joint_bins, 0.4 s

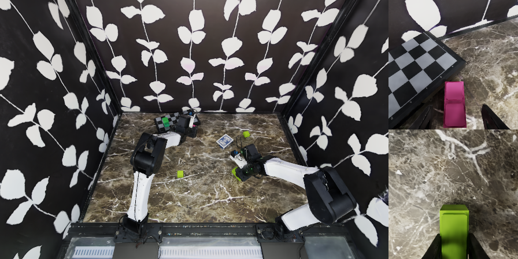R joints 25 87 42 -26 -3 -10, 271 -174 34, 28 18 -94, 55 -83 1, 31. L joints -22 128 84 8 0 1, 552 82 71, 75 -31 -59, -38 -92 1, 59. Camera -136 81 884, 64 -1 -77, 0 -100 2

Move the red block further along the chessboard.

128 128 129 127 128 128 46 129 139 132 134 129 129 164
